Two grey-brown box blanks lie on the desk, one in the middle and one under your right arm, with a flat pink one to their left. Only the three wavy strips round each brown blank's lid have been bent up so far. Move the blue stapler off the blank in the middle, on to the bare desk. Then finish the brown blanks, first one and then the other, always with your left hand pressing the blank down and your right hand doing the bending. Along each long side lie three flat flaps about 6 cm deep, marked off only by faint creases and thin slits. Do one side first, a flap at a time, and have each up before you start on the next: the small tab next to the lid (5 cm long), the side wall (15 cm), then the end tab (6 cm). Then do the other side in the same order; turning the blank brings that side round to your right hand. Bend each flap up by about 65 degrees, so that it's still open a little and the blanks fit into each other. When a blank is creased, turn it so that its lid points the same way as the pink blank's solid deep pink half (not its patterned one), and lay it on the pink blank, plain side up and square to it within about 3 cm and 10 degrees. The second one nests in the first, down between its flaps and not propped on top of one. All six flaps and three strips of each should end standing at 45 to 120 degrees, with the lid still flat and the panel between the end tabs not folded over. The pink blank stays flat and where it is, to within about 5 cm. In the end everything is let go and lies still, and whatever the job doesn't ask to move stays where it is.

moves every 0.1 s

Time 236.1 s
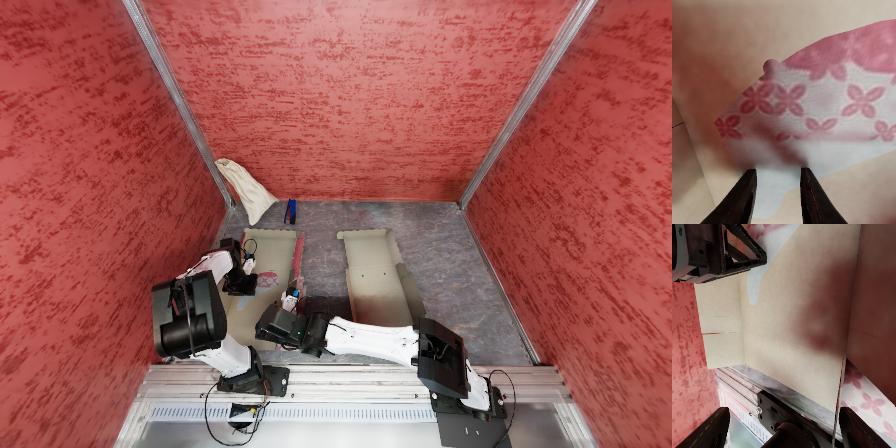C551 R453680294437575519576565496075 L424698329501600501600499496030

R507513501499500496500 L502512496
R513514502500501496500 L502512496
R519515510500501496500 L502512496
R523510519501502498500 L502512496
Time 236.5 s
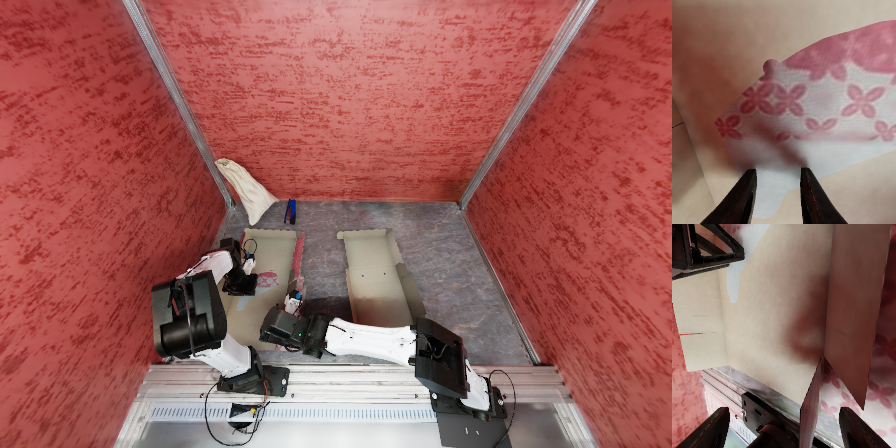C551 R457686294441579518579561495075 L424698329501600501600499496030

R517498533503502501500 L502512496
R512490546505502503500 L502512496
R505487537505501504500 L502512496
R500489532504499503500 L502512496
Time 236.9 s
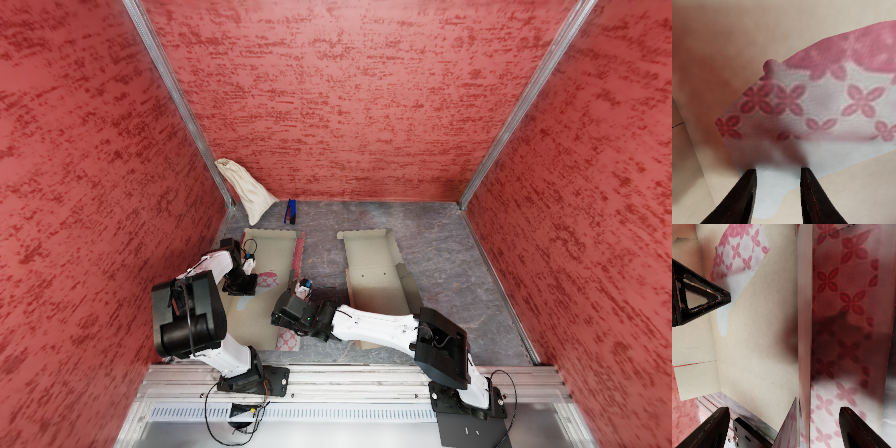C551 R462687306443579523579560492075 L424698329501600501600499496030

R496490529504499503500 L502512496
R489491525504498503500 L502512496
R487498521502498501500 L502512496
R486508515 L502512496
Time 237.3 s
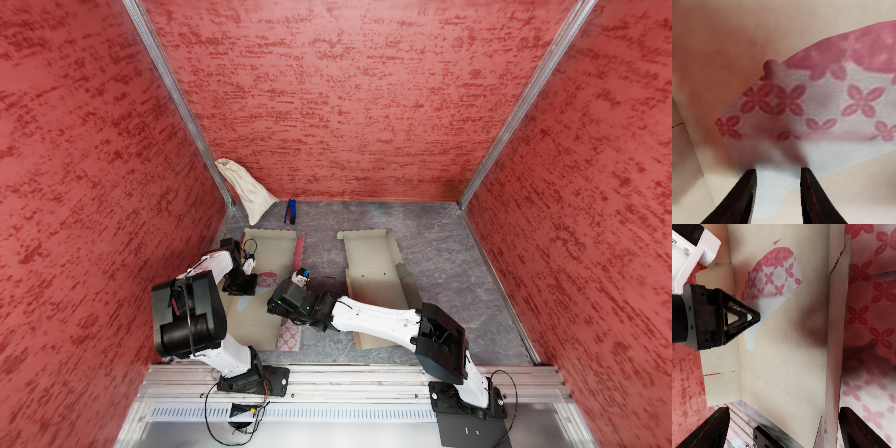C551 R458680312438574527576565494075 L424698329501600501600499496030

R485514508499498497500 L502512496
R490515503499498496500 L502512497
R495513502499498496500 L502512496
R508510502499499496500 L502512496
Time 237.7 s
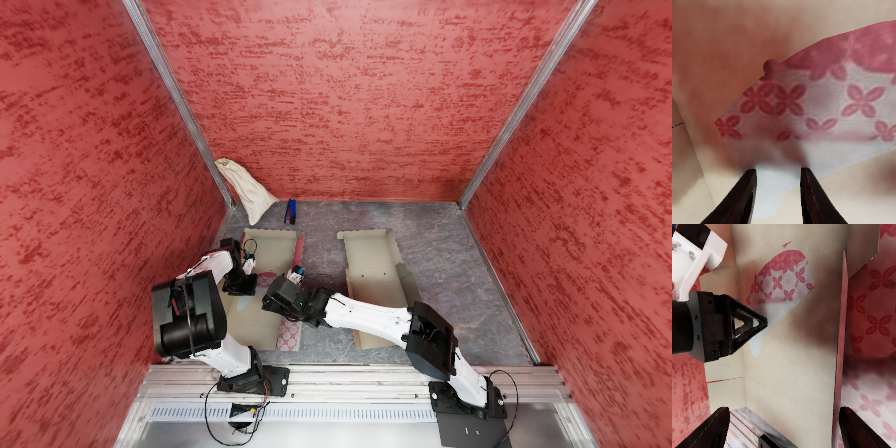C551 R454680314439574527576565494075 L424698329501600501600499496030

R517507502499499497500 L502512496
R525505502499499497500 L502512496
R527498500 L502512496
R521484503501498502500 L502512496
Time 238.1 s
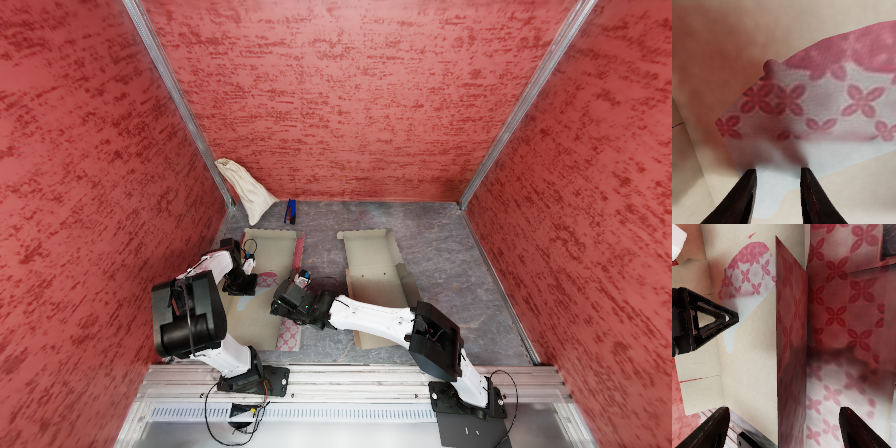C551 R461685312444579525580559493075 L424698329501600501600499496030

R515479505502498504500 L502512496
R509483505502498504500 L502512497
R508490503502498503500 L502512496
R509494503 L502512496
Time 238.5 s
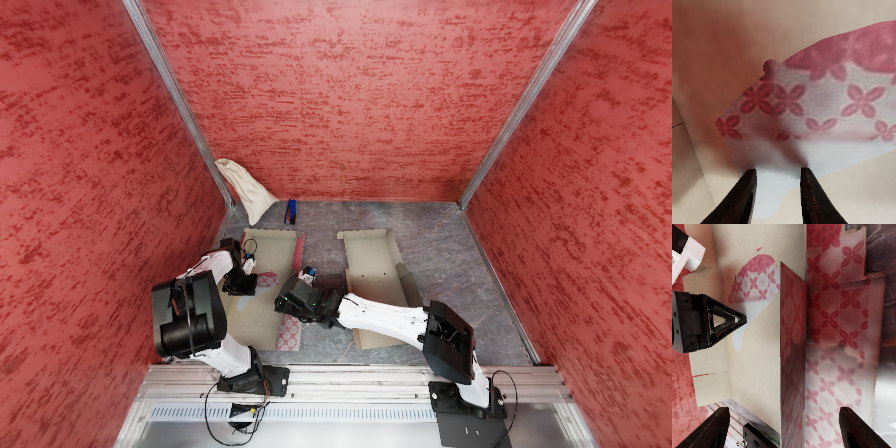C551 R465681312442577526579561494075 L424698329501600501600499496030

R510494503 L502512496
R510491504 L502512497
R509489504501498503500 L502512497
R508490504501498502500 L502512496
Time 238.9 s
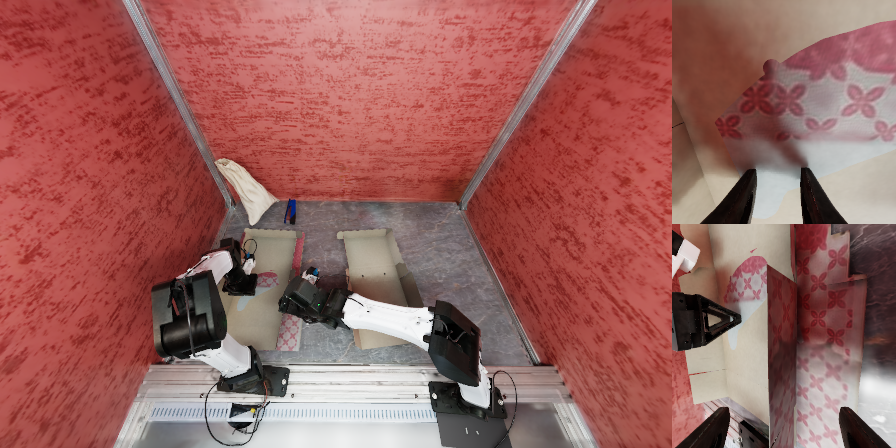C551 R467680312442577525579561494075 L424698329501600501600499496030

R506491504 L502512496
R504493503 L502512496
R504495503 L502512496
R504496502 L502512496
R504496502 L502512496
